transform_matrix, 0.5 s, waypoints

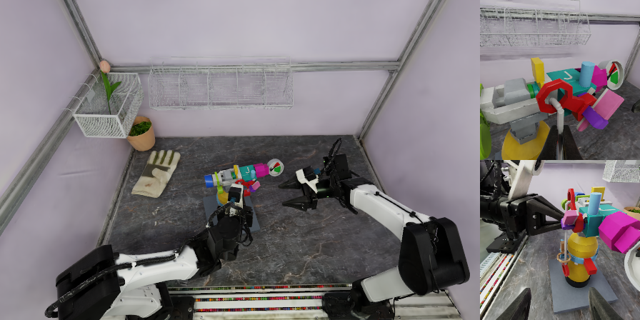R 275 -82 232, -6 98 -17, 100 6 0, 60. L 272 55 248, 97 -22 -8, -21 -98 2, 4. Camera -110 67 878, 63 -2 -77, -2 -100 0
right matrix: -0.013 0.998 -0.057 0.275 0.171 0.058 0.984 -0.082 0.985 0.003 -0.171 0.232; gripper: 0.060
left matrix: 0.083 -0.215 0.973 0.272 0.001 -0.976 -0.216 0.055 0.997 0.019 -0.081 0.248; gripper: 0.004

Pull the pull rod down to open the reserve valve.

right matrix: -0.013 0.998 -0.058 0.275 0.169 0.060 0.984 -0.082 0.986 0.003 -0.169 0.232
left matrix: 0.059 -0.230 0.971 0.271 0.118 -0.965 -0.235 0.061 0.991 0.129 -0.030 0.222; gripper: 0.000
